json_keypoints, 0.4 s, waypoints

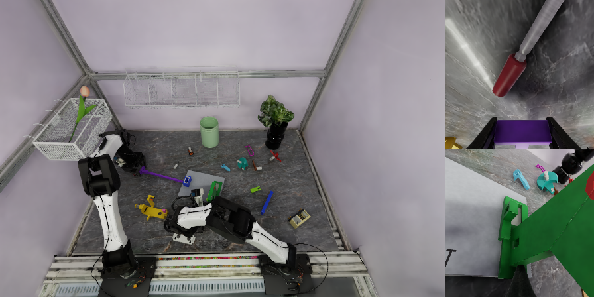R 251 -13 30, 78 -48 -41, -23 -82 52, 0. L 432 361 32, -9 -24 -97, 96 -27 -2, 50. Camera -117 -55 878, 63 -1 -77, -2 -100 0
{"right": {"points": [158.2, 43.9, 79.1, 253.7, -5.2, 24.6, 249.1, -21.6, 35.0]}, "left": {"points": [442.9, 389.8, 148.0, 466.0, 351.3, 31.4, 398.9, 370.0, 32.7]}}

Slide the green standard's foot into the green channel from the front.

{"right": {"points": [169.2, 44.2, 89.7, 265.3, -2.2, 34.0, 260.9, -19.0, 43.9]}, "left": {"points": [441.9, 392.4, 148.9, 460.8, 355.0, 32.6, 403.7, 370.3, 33.5]}}
